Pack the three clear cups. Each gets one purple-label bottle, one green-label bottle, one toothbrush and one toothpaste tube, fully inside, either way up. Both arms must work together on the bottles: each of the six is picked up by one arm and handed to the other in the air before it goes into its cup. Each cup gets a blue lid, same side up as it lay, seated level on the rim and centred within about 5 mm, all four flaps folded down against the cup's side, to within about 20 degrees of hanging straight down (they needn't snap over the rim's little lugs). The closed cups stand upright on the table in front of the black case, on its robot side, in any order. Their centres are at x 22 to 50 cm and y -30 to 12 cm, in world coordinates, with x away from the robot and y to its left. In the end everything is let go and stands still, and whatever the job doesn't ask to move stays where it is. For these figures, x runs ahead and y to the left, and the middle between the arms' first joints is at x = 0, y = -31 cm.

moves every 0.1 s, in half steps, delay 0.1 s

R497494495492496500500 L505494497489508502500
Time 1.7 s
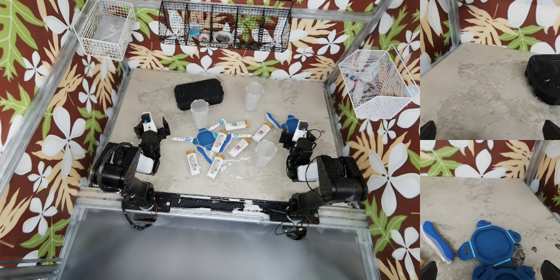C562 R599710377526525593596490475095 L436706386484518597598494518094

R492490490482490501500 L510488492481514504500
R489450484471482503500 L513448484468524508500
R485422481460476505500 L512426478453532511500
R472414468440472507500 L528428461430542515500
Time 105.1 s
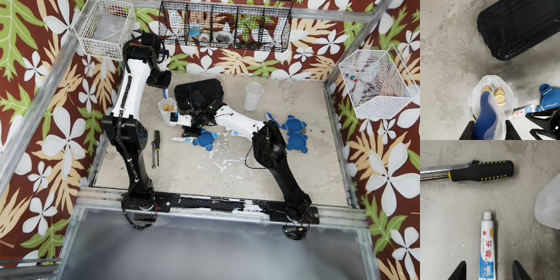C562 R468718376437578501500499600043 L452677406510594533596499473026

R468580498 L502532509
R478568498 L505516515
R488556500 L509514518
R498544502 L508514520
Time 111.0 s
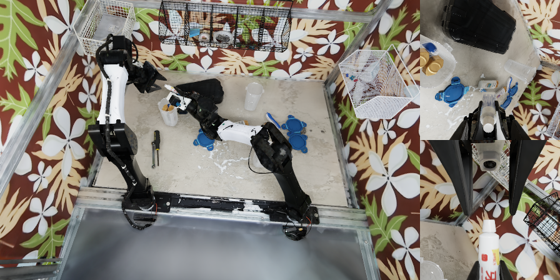C562 R462673401429489569558435550018 L455666401556575536558434548038

L525512509506498503500
L508502510506498503495
L499502504503498505495
L497498504503498505494
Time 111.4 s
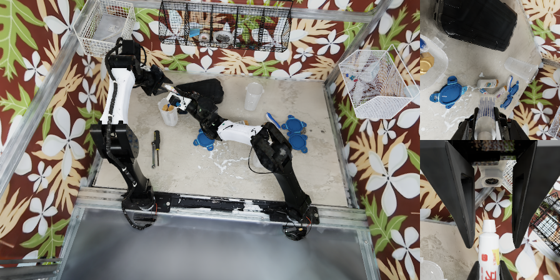C562 R462673401429490569558435550018 L459669401557574535558434548034

L498498502503498505494
L498498502503498505494
L498498500503498505494
L498498500501498504494
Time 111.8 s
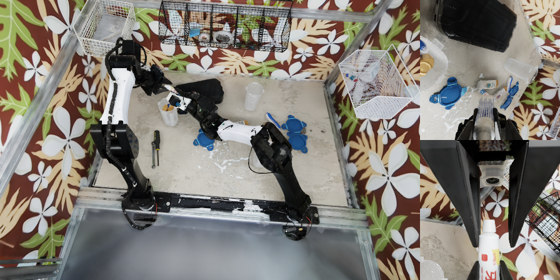C562 R462673401429490569558435550018 L459669402556575536558434547026

L498498500502498502494
L498496502502500502494
L500498502502500500494
L500496500502500500494
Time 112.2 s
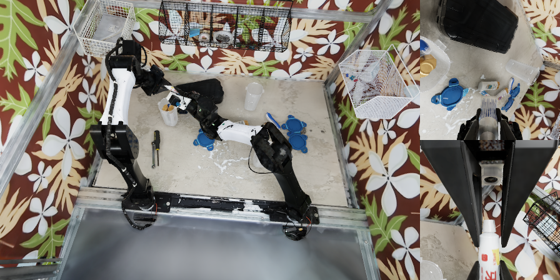C562 R462673402429490570558435549018 L459669402555576536559435548017

L500496500502500500494
L502496500502500498494
L502496500502500498495
L502496500502500498495
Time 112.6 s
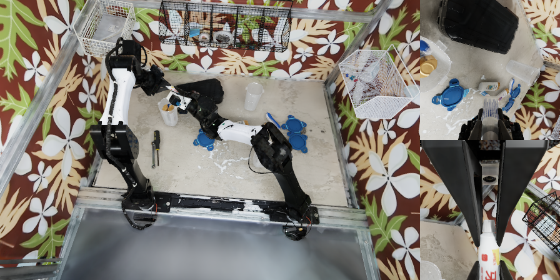C562 R463672402429489570558435549018 L459669402554576536559435548014

L502496500500500498507
hold
hold
R502504500498500500522
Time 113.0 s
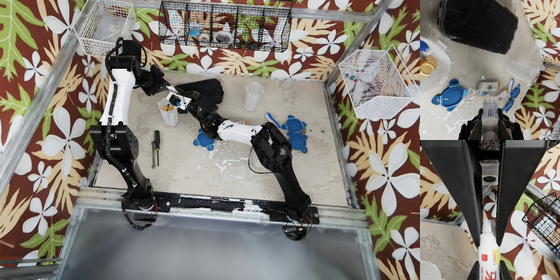C562 R463672402429489570558435549018 L459669402554575537559435548014

R502504500498500500522
R502502500498500502513
R500498498
R510498492
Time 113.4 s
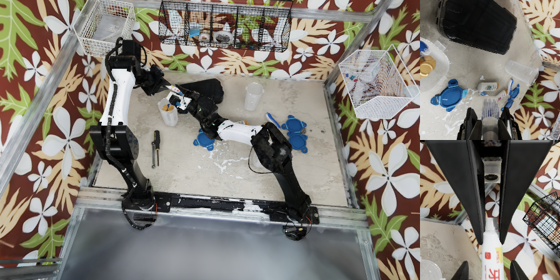C562 R463673402429490570558435549039 L459669402555575537558434547014

R518498483
R543508468493500503500 L498502500500502502500
R564498451489500504500 L498504500
R597510450471502504508 L493504503508510514500
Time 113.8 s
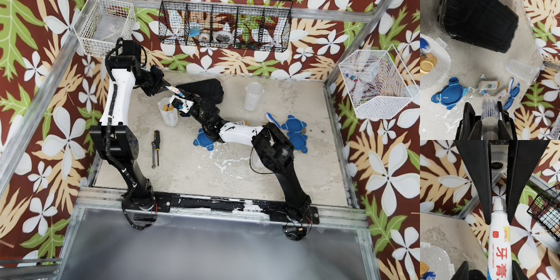C562 R468679398429496571556436553039 L459669401555576536558435548014

R619516454456504508508 L489506504512518525500
R639520464439510511512 L483508505519536549500
R657526477429516511508 L476518506523550570500
R661538478420520511512 L471530511524566588500
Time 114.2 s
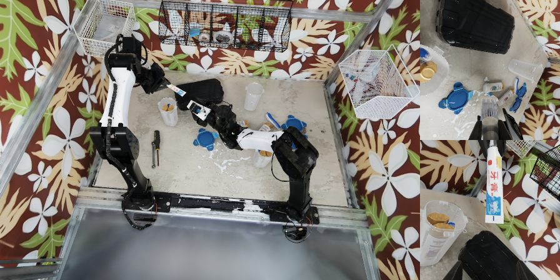C562 R489683392433514573560452564053 L459665402549578539573439531014

R659556470415522510508 L467542512521574600500
R656572463411526509512 L465546514517576601500
R657582459407530506508 L463544511515576601500
R659584456409534507512 L466540510509558581500
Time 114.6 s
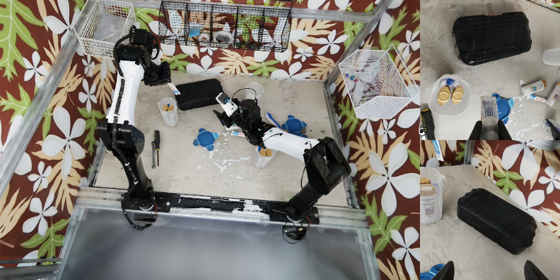C562 R513687391442536573571478567066 L459665404530587539595469496014

R662584450409538507509 L470538508502542564500
R662586442411542505512 L472534507496522540500
R659584437414546504508 L478532506495510526500
R657578435420548501511 L481530504493504517500
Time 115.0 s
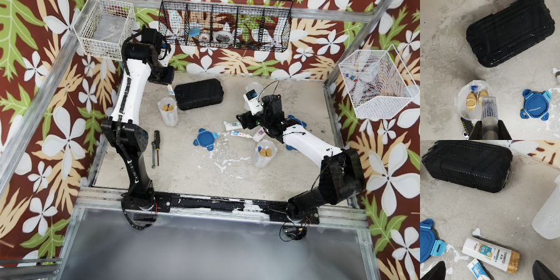C562 R545699387460567563588508547083 L458667405516590540596495474014

R657564439427550498508 L485528503491502513500
R658550441434550493507 L487528504492500511500
R656544443439548488500 L487528504492500511500
R656552443440546484500 L489526504492500509500
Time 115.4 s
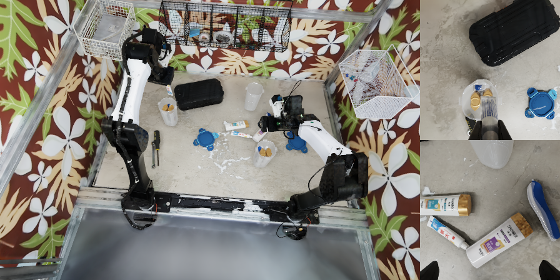C562 R572707381479586547598516515093 L457668405513591539596497473014

R658564441439544480500 L492518500495500507500
R652562442443538477500 L496510499
R641554446448532476500
R604538459461520480500
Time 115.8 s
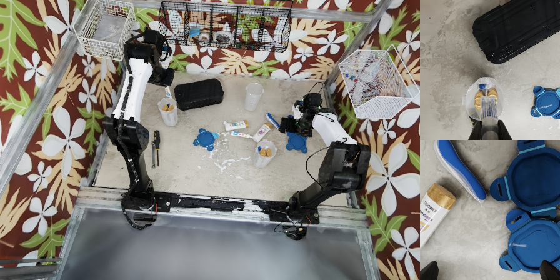C562 R594715376494596528599510488093 L456670406510592537596500473014

R573526471472512486500
R537514479481504492500
R517506485489500494500
R508502489493498497500
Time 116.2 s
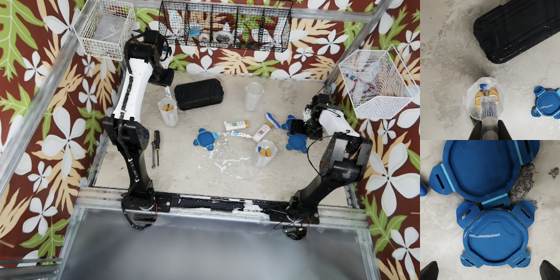C562 R605719373502598517598502479093 L456670406510592537596500473014

R506502489493496497500
R504502489492496498500
R504502489492496498500
R503502493494498499500
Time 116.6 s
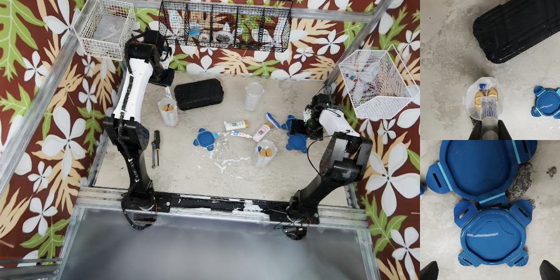C562 R606719372503599516598501479093 L456671406510592537596500473014

R503502494
R501502496
R500502498
hold
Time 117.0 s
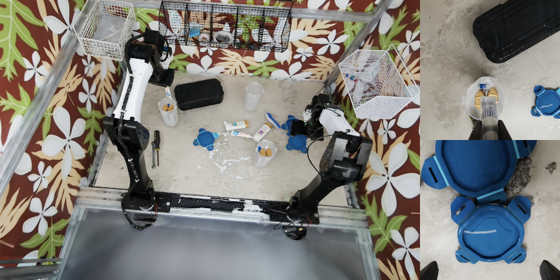C562 R606719371503599514598500480093 L456671405510593537596500473014

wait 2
R503504505501502494500 L501502504503500496500
R507508507502502490500 L505506507505500495500
R504518509499502482500 L505516507505502495500
R503528507498504477500 L507514507510502492500
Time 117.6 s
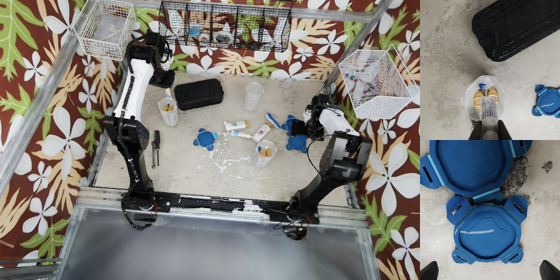C562 R608720371507599513598496479093 L456676405510594533596500473014

R495540505498502477500 L507506505512502492500
R492546500496502479500 L505500505514500492500
R494546499497502485500 L508490510513500494500
R496542499500502492500 L508486510511500494500
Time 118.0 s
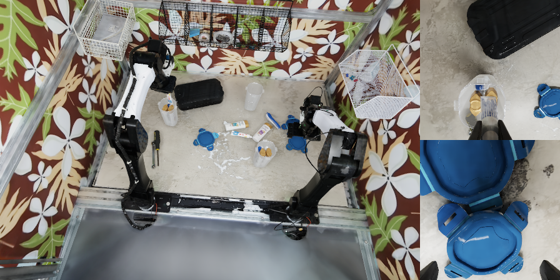C562 R607725372516598511597486481093 L456681405511594533596499473014

R498536498 L512480512511500494500
R499530496502502500500 L516482511511500494500
R498524498501500504500 L517486509509500496500
R501520496503500507500 L515490509509500496500
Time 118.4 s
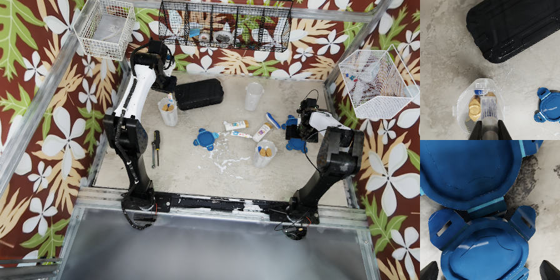C562 R607729372518598511597485481093 L458681406511593535596499472014

R497520495504498513500 L508498510509500496500
R497520493503498517500 L504508509509498496500
R495522495504498521500 L502512509509498496500
R491522496504498523500 L500510510511498494500
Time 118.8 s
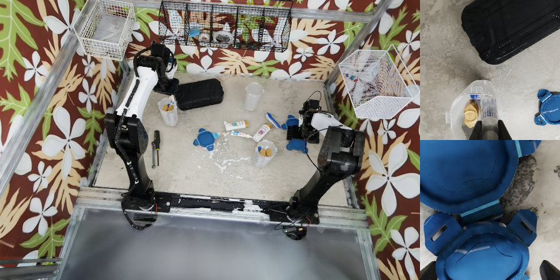C562 R609730372513598513597489480093 L458687406511594533596498472014

R487522493502498521500 L498512512515500495500
R487522493501498518500 L496520509513500494500
R485518491502498513500 L494528509513500494500
R487514491500498508500 L495532513513500494500
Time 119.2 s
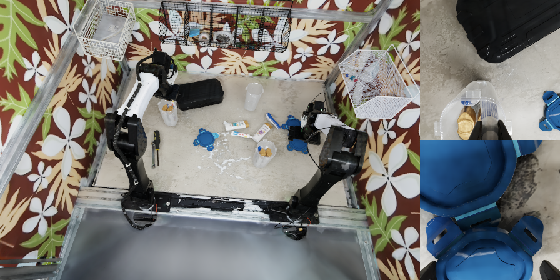C562 R609731372506599514598496479093 L458694405512593534596498472014

R487512491501498506495 L494534511511500496500
R489510494501498506495 L492548511
R489510494501498506494 L492540511502498498500
R489508494499500506494 L493520515
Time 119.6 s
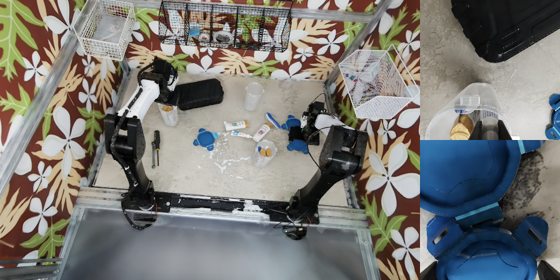C562 R609732372506599514598497480088 L458700404512593536596498472014

R491506494499500504494 L493508513503498496514
R493504497499500504494 L494504511502498498510
R493504495499500504495 L494502509500498498505
R493504495499500504495 L495502507
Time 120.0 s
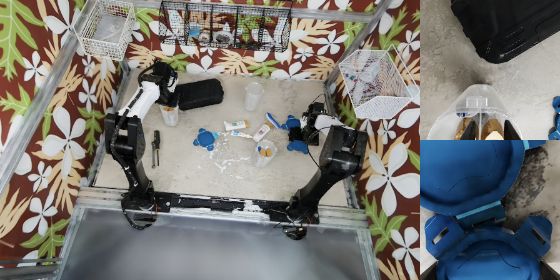C562 R608733372505599514598498480086 L458702405512592536596498472024

R492496490497500504507 L495496505
R490486488495500503500 L493488503498500498500
R485460483495496505500 L494468501
R480434478495494507500 L494446501
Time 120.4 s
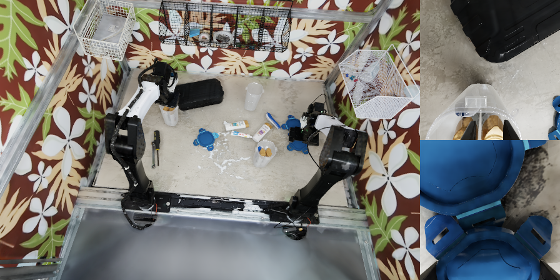C562 R608732371504599514598499480086 L458702404512593536596498472024

R469400461499484506500 L495426505
R460370456507474503500 L495422505
R441352436515464505500 L494440501
R424352418515454509500 L494462499496500499500
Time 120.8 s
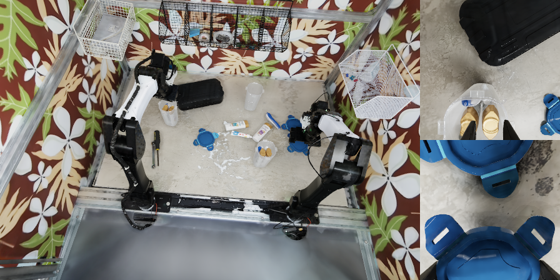C562 R602718364498599515599504488086 L458688406513591539596499472024

R415364402511446508500 L494488499
R411380389505442507500 L494500501496500499500
R412404385498428498500 L495500503
R412416385496414487500 L495496505
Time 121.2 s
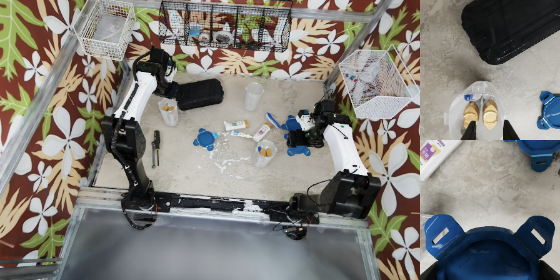C562 R589699350489597520598508517086 L458687405512592537596499472024

R419438395496404481500 L495496505
R431454405494402476500 L495496505
R456468430496424479500 L495496505
R476474457499444482500 L495496505
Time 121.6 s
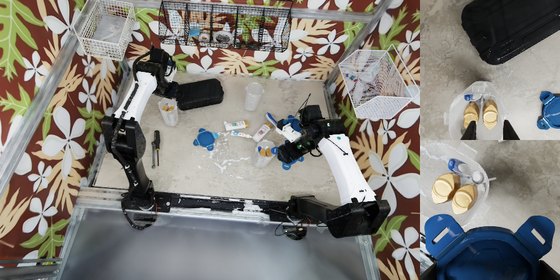C562 R573693335486598511578505562086 L458687405512592537596499472024

R496476479503470486500 L497496506
R505476493506484489500 L499498504
R510478500508494491500
R510478502507496493500
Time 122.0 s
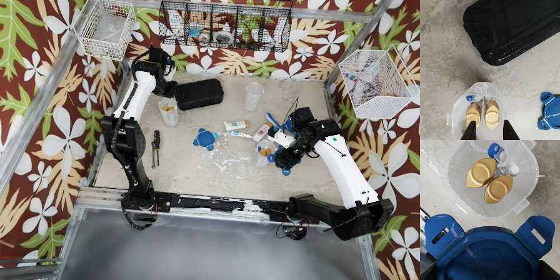C562 R572692333487599507571504571086 L457687406513592537596498472024

R510478502507496493500
R510478502507496493500
R508482502507498495500
R506490499505500497500
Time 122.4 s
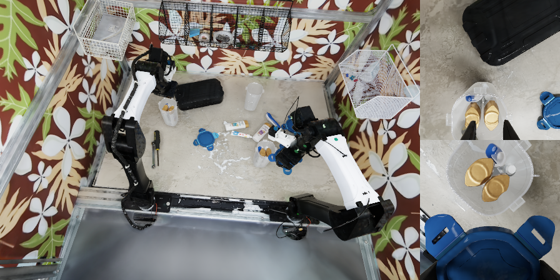C562 R572691333489599509570501572086 L457687406513592537596498472024

R504496499
hold
hold
hold
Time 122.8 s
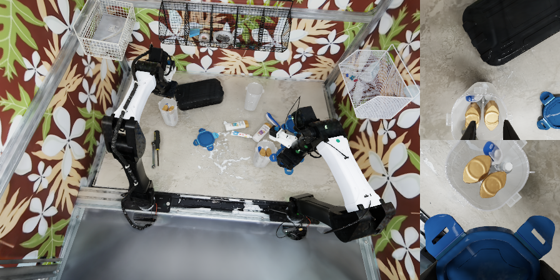C562 R573690333490599511569499572086 L457687406513592537596498472024

hold
R492500511
R484502519500504498500
R466506538
R451512552497506495500
R443516564497506493500
R440520570499508494500
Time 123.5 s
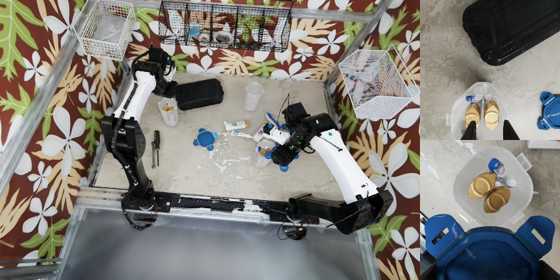C562 R566691338493599507567500574086 L457687406513592537596498472024

R449524561501508496500
R460528549500508498500
R478526530500508500500
R486524518
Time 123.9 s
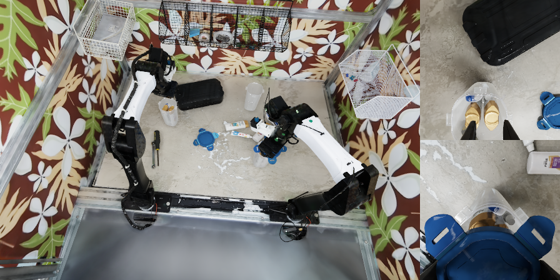C562 R559694345494600506567499574086 L457687406513592537596498472024

R494516511
R497514506
R500516502
R500516500
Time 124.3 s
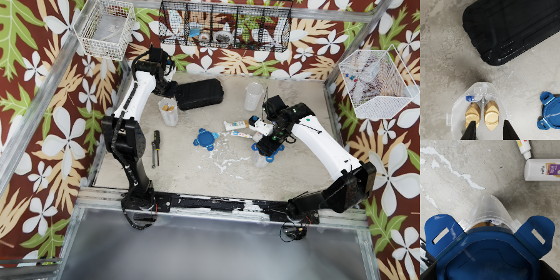C562 R558694347493599508568499573086 L457687406513592537596498472024

R500516500
R500516500
R500514498
R500510500
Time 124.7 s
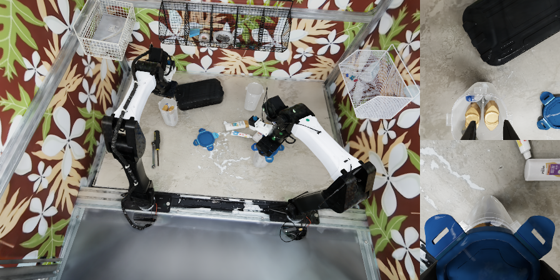C562 R558696347494600508569499572086 L457687406513592537596498472024

R500506500
hold
hold
hold
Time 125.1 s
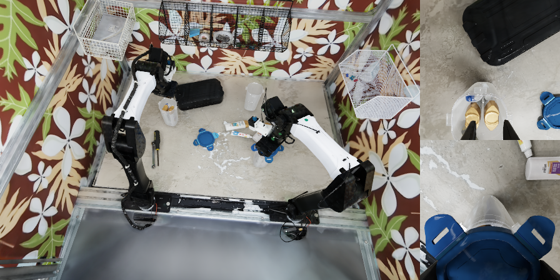C562 R558696347494600507570499572086 L457687406513592537596498472024

hold
L515500499499504496500
R500502500 L529502497499508494500
R502504500 L561504491498516489512
R502504500 L589508485498524487511
R502504500 L614514471496522487519
R500506502 L622520460492518488514
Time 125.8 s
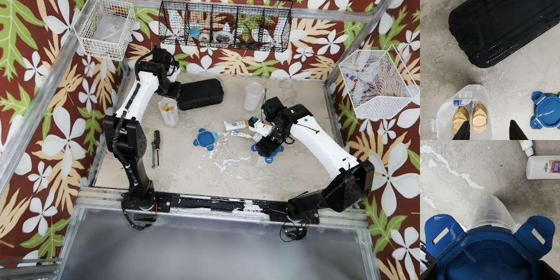C562 R558697346494600507570499572086 L467687404520591536593494464041

R500508502 L606542447485498493523
R499510504 L589556440479482494516
R500510502 L564582435475472501523
R500510502 L547592436474468507515
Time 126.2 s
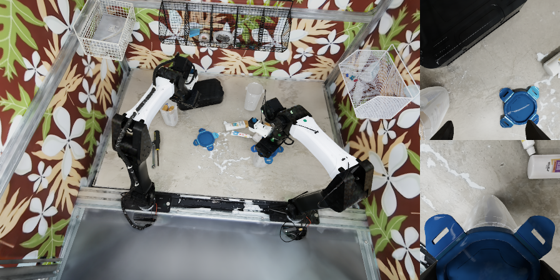C562 R558698346494600506570499572086 L483695395523593527593487464071

R500510500 L543594437480484517519
R502512498 L547594436486498522512
R502510498 L551590435489512524510
R503510496 L552586433493520525500
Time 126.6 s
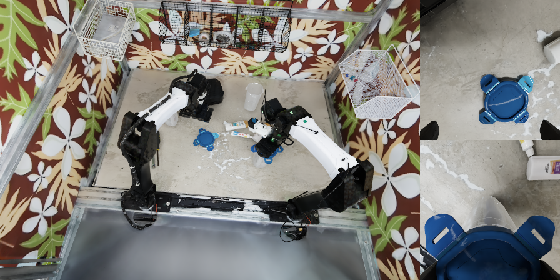C562 R558699347494599509570498572086 L491709384515597518594492467091

R503508493496498499514 L537566446494516521500
R502510492496498499508 L524552458495510517500
R503506494498498500506 L507530477498502512500
R500496502 L495518485498498510500
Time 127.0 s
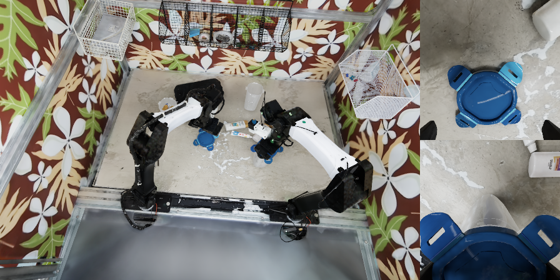C562 R559701346495600506570499572093 L498717377510599514591497458093

R500488502500498500500 L490512488498498508500
R500482500 L490510490498498508500
R500466498 L490510490498498508500
R500454500 L490510488498498508500
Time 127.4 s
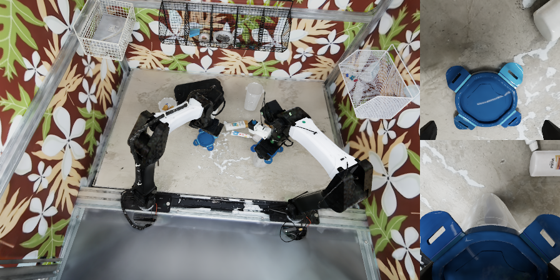C562 R559700346496600506569499572093 L498718377509599514591498459093

R500452500 L492510488497500506500
R500458498 L496506491
R501472496498500500500 L497502493
R500482498 L499502496
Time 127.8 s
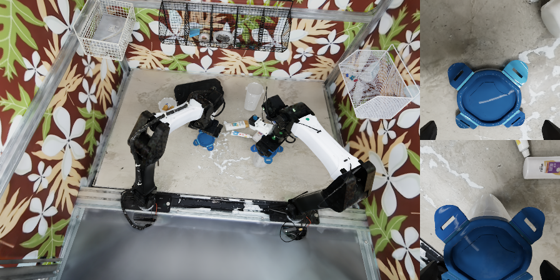C562 R558694347495600507569498572093 L497719377507599514592499460093

R500488498
R500490500
R500488500
R500488502
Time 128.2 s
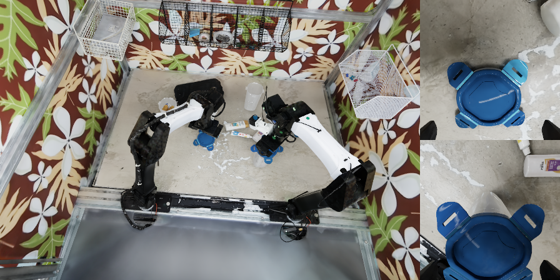C562 R558693346495600506569499572093 L497719376507599514591499459093

R500490502
R500496500
hold
hold
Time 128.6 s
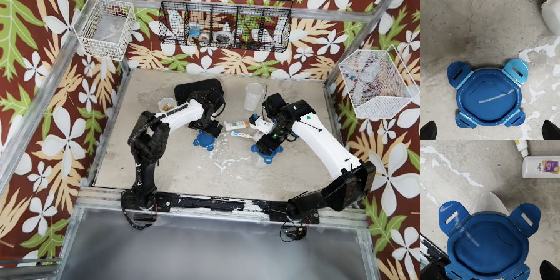C562 R558692347495600507569499572093 L497719376507599513591499459093

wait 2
L500502500503496505500
L498506502507494507500
L498518500509492514500
L498526500512490521500
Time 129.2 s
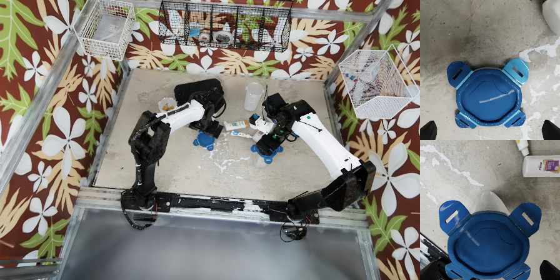C562 R558692346495600507569499572093 L497720376505599514592502460093

L498536498510490520500
L498540500511490518500
L497536504510492512500
L498532508509494506500
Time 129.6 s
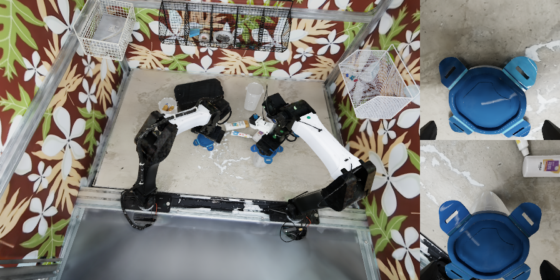C562 R558692346495600507569499572093 L498726374493598517591513462093

L500524510506496501500
L500520510504496499500
L498514510503498494500
L494510509501498494500
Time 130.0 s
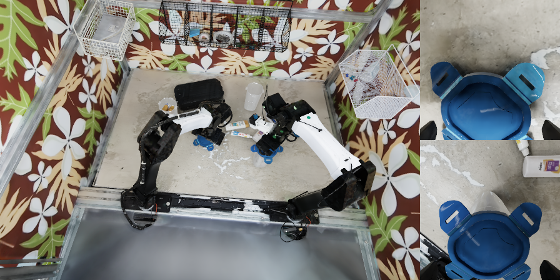C562 R558692346495600507569499572093 L498730374493598518592514462093

L494508509498498487500
L498504512498498481500
L498506512496498479500
L498504510496500477500
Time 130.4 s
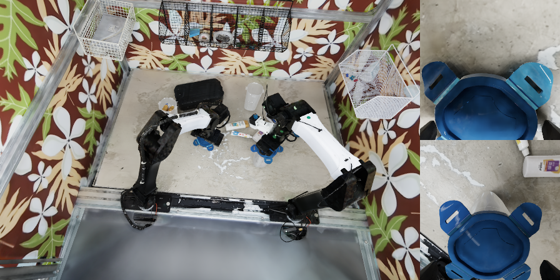C562 R558692346495600507569499572093 L497732374497599515592508463093

L498504508498500481500
L497502507499498485500
L495500507500498492500
L495498507
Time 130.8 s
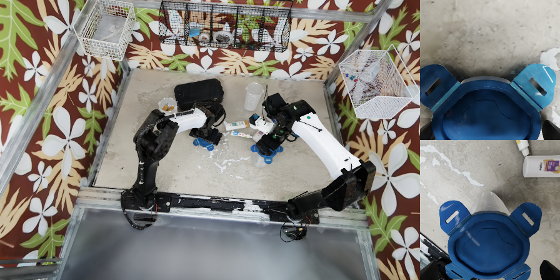C562 R558692346495600507569499572093 L497733374504599512593501463093

L495498507503498496495
L495498507503498496495
L495498507503498496494
L495498505502500498494
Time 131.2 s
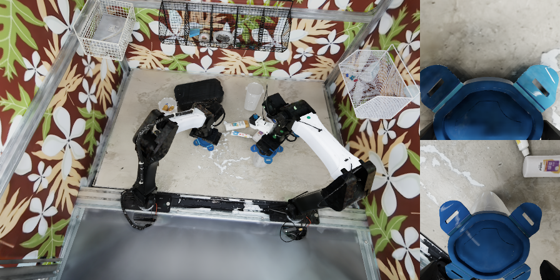C562 R558692346495600507569499572093 L497733374505599513593500463087

L497498506502500498494
L497498504500500498494
L498498502500500500495
L496498499500500500495
